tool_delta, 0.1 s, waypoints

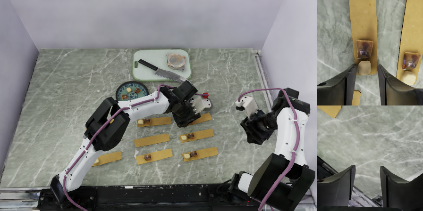R 366 826 377, -30 92 24, 65 1 76, 40. L 136 932 490, 51 85 13, 26 -1 -97, 35. Camera 955, 2 85 52, 100 -3 0

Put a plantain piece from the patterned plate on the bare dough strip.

R500500500500500500499 L514498478500500499499
